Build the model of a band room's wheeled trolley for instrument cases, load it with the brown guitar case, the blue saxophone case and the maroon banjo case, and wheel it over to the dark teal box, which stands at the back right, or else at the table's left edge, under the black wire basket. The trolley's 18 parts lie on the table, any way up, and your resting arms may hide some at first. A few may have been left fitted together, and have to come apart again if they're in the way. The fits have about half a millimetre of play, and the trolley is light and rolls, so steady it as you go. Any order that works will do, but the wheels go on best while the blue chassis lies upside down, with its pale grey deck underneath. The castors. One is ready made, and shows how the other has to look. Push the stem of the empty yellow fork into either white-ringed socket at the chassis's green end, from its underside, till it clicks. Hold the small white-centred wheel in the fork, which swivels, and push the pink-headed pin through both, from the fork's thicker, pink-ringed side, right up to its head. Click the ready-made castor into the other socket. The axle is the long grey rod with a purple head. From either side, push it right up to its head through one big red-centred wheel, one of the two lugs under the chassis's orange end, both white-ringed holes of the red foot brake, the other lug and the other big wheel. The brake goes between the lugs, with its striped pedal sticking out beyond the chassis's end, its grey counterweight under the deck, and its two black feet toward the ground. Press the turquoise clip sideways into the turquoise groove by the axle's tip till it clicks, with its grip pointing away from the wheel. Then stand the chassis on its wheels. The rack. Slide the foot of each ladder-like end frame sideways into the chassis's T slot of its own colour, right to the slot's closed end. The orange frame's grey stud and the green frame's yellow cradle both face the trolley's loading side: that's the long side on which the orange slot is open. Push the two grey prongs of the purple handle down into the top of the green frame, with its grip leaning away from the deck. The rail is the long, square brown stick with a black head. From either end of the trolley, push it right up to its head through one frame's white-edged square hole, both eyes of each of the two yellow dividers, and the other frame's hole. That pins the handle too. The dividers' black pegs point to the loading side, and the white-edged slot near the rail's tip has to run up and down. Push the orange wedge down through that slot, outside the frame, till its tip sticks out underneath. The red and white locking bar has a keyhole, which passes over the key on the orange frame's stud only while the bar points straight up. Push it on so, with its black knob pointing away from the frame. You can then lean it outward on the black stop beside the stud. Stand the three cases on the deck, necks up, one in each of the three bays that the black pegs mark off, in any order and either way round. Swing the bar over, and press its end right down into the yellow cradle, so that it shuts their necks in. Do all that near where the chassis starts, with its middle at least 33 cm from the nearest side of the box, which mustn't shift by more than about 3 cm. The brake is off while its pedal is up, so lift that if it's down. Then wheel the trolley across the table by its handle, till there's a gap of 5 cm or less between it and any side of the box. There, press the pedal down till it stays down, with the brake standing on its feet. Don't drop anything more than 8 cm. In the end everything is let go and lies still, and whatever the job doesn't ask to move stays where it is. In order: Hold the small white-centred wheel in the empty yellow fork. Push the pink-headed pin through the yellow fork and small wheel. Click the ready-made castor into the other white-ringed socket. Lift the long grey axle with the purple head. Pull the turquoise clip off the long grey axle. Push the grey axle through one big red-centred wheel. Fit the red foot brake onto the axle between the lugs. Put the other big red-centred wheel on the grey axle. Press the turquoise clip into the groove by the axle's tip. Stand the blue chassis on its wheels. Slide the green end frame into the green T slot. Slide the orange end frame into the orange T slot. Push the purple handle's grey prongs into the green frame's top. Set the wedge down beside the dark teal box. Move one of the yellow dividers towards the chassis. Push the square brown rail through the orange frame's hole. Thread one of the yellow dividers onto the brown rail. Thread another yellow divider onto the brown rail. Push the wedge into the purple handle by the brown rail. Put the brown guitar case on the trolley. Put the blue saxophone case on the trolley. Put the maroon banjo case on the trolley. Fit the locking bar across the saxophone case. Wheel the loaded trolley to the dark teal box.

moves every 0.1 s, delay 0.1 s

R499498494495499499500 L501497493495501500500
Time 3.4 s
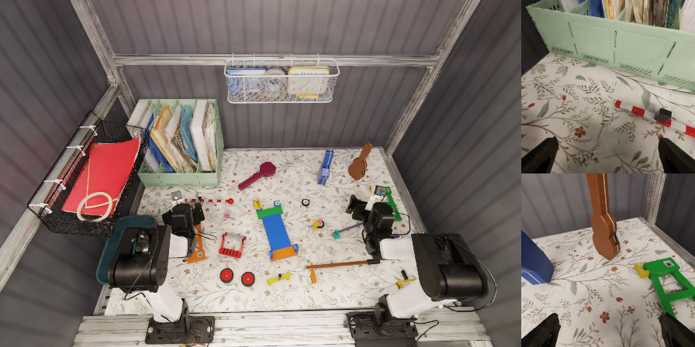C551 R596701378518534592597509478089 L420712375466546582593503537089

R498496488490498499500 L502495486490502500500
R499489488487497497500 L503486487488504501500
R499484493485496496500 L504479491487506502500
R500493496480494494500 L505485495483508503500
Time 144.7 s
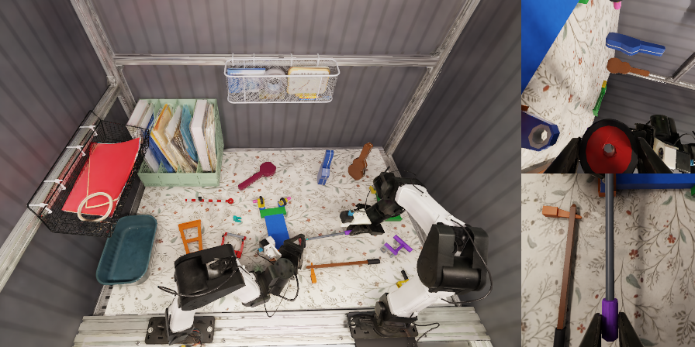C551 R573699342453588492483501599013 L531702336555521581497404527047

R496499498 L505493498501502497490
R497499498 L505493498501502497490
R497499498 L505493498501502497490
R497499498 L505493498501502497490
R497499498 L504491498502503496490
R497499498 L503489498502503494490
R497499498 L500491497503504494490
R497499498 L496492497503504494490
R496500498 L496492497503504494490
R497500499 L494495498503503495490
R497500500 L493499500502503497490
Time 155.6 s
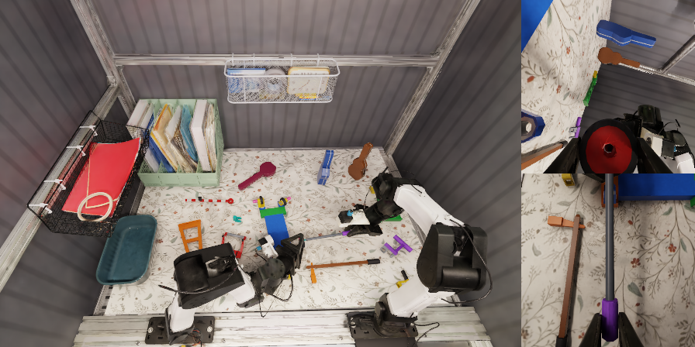C551 R571699341450586490483501598013 L531698335562513577489404525047

R507502502501501497490 L492508503499496504490
R506502502501501497490 L493507503499496504490
R506502503501501497490 L493507502499497504490
R506502502501500497490 L493507503499497504490
R505502502501500497490 L494507502499497503490
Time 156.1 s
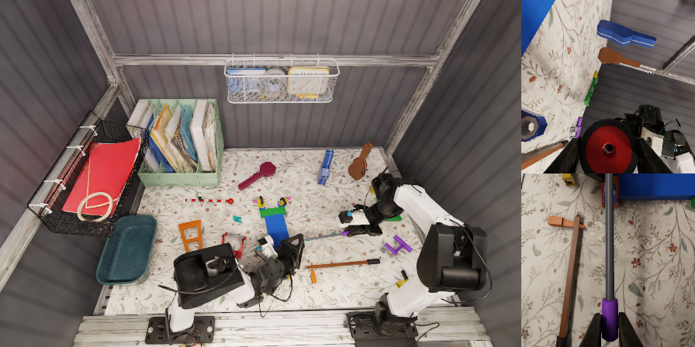C551 R571699341450586490482501598013 L530699335562514577490404525047

R504501502 L497504502500498502490
R503501501 L499500502
R504501501 L502492502502499497490
R504501501 L503489502502500495490
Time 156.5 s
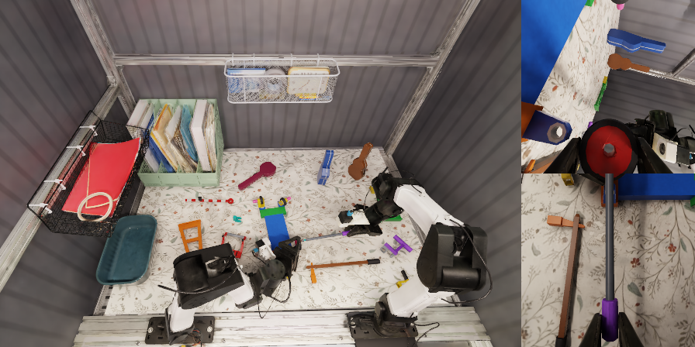C551 R571699341450586490483501598013 L528703335560520578497404527047

R504501501 L504489502502500495490
R504501501 L504489502502500495490
R504501501 L504490501502500495490
R503501501 L503492501501500496490
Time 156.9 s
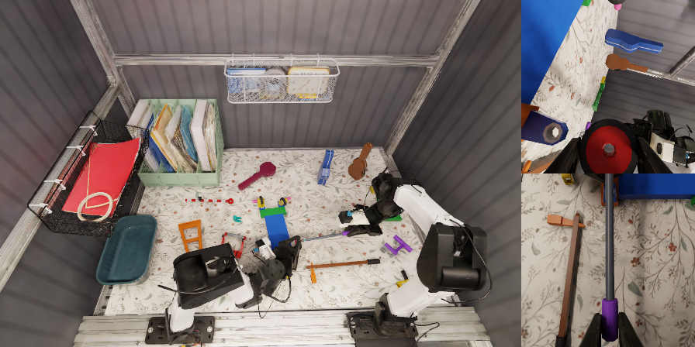C551 R571699341450586490482501598013 L528702335560518578495404526047

R502500501 L503495501
L502498501
hold
hold
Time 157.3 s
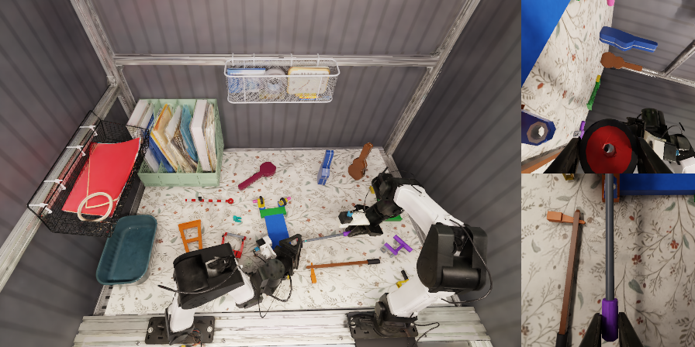C551 R572699341452587490482502598013 L529700336560515578492404525047

L500502499
L500502499
L500502500
L500502500
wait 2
L497504500498498502490
L494507501497497504490
L494507501498497504490
L495500499499497502490
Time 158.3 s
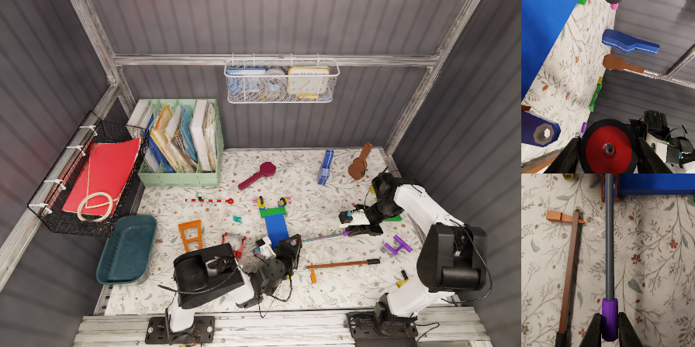C551 R572699341452587490482501598013 L528702336558518579494404527047

L497493497500498499490
L498495497
L500496495500500500490
L502496497
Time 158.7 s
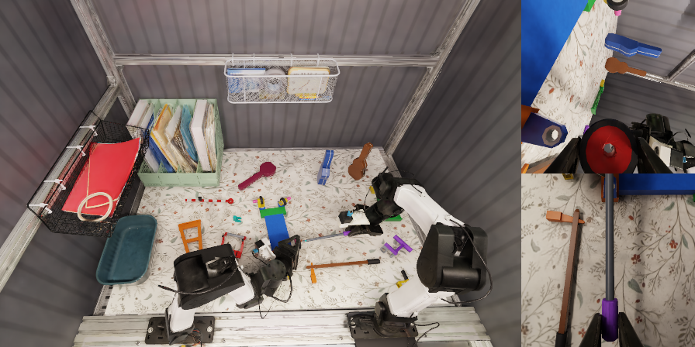C551 R572699341452587490482501598013 L528702336557519580494404527047

L503496498
L503495499
L502495499
L501496498
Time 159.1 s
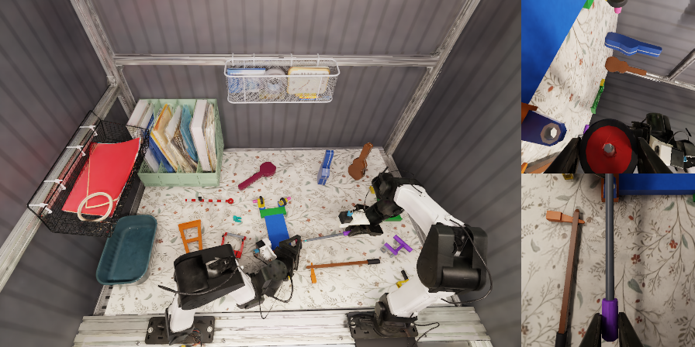C551 R572699341452587490482501598013 L528702335557519580494404527047

L500497498
L500496498
L500496498
L500496499
L500495499
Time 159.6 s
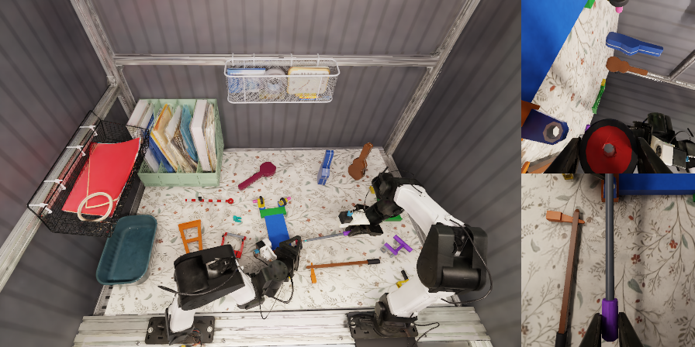C551 R572699341452587490482501598013 L529702335557520580495404528047

L500495500
L500496500
hold
hold
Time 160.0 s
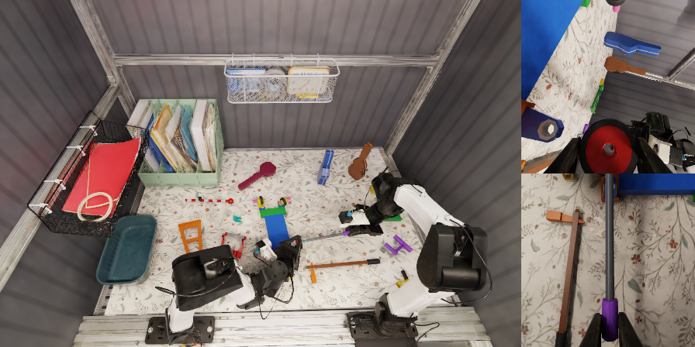C551 R572699341452587490482501598013 L529701335557519580494404527047

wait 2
L501499500501500499490
L502498500
L503499500
L505499500
L506500501
L506501501
L506503501
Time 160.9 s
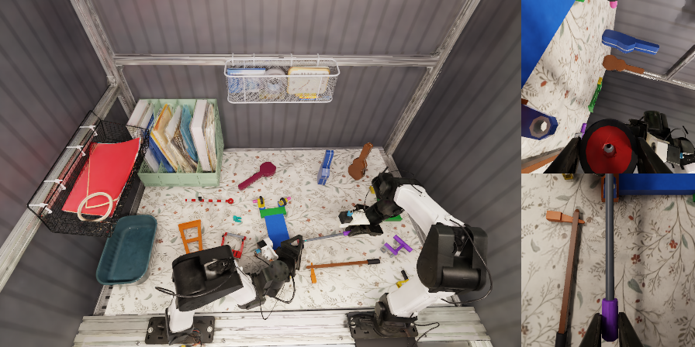C551 R572699341452587490482501598013 L530699335558517580492404526047

L506506501
L507506501
L508507501
L509506501
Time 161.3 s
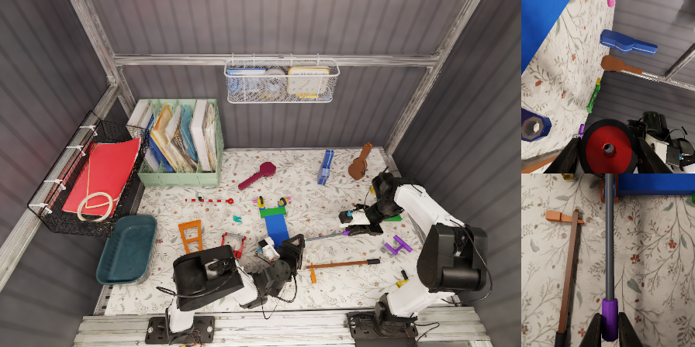C551 R572699342452587491482501598013 L531699335557517581492404526047

L509505501
L508505500
L506504500
R501502499 L504505499
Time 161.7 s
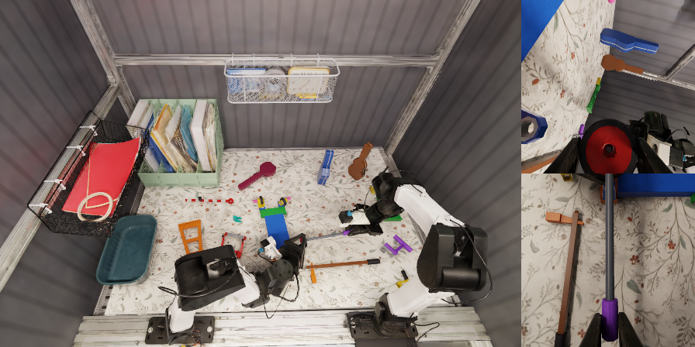C551 R571699342451587491482501598013 L532699336557517581492404526047

R501502500 L504506499
R501502499 L504505499
R501501500 L504505499
L503505499
L501505499
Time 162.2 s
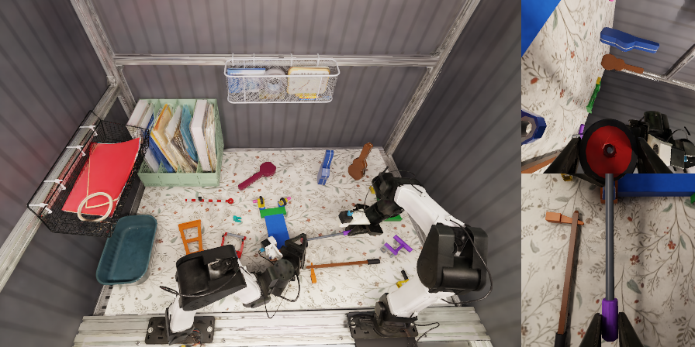C551 R571699342452587491482501598013 L533700336557517581492404526047

L501504499
L500503499
L500503499
L500503499
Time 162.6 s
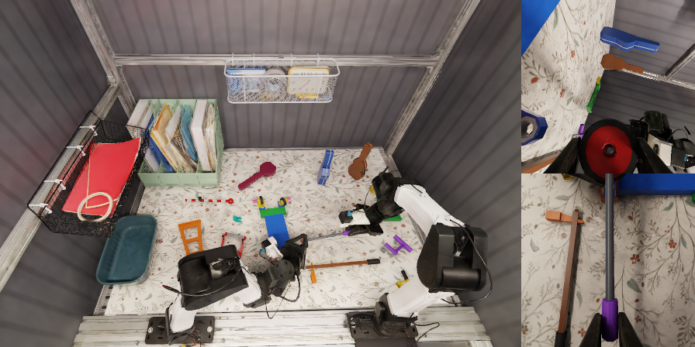C551 R572699342452587490482501598013 L533700336557517580493404526047

L499503500
L499503500
L499503500
L499503500
L499503500
L499502500
L499502500
L499502500
L499502500
L499502500
L499502500
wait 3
L504503501500501502490
L509505502
L519504503
L527502505
R498498499 L530499505499501502490
R497498498 L527499504
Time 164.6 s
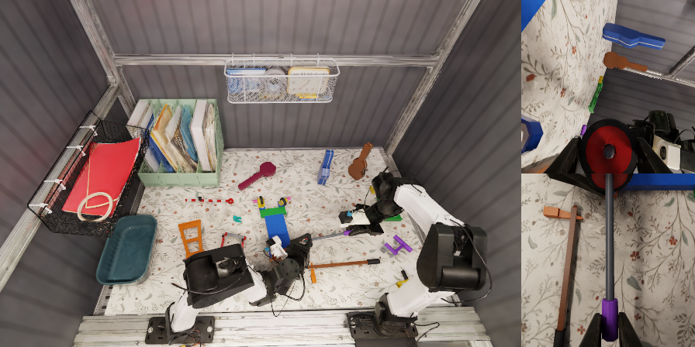C551 R572699342453588491482501598013 L538701337557518580494404526047

R498498498 L522499503
R499499498 L518500502
L515500501500500500490
L513500501
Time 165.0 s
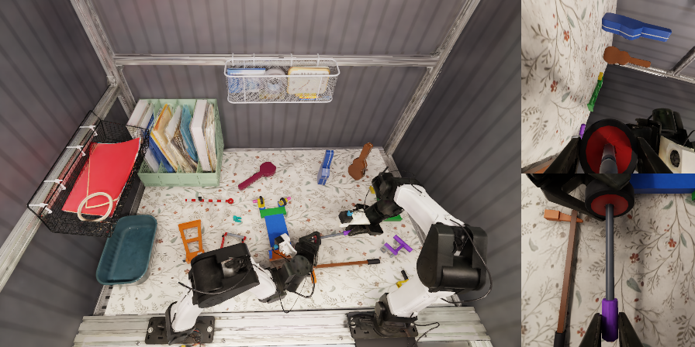C551 R572699342452587491483501598013 L545701338558518579494404526047

L512499501
L512499501
L512499501
L510499500500500500490
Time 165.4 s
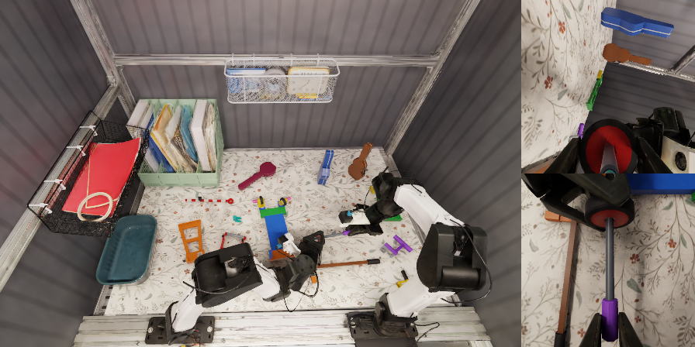C551 R572699342452587491483501598013 L548700339558518579494404526047

L507499500
L505500500
L504500500
L504500500
L504500500
